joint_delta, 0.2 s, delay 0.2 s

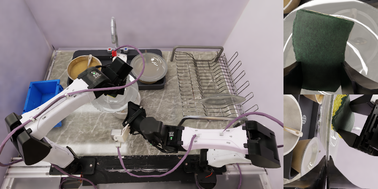R joints 76 76 41 18 29 -82, 199 42 240, 68 70 -22, 15 16 98, 4. L joints -46 87 87 -60 -34 -25, 295 116 246, 70 8 -71, -10 -97 -21, 53. Camera -121 9 860, 51 -3 -86, -2 -100 2

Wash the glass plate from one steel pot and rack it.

R501500498512514499496 L535454451521530557477
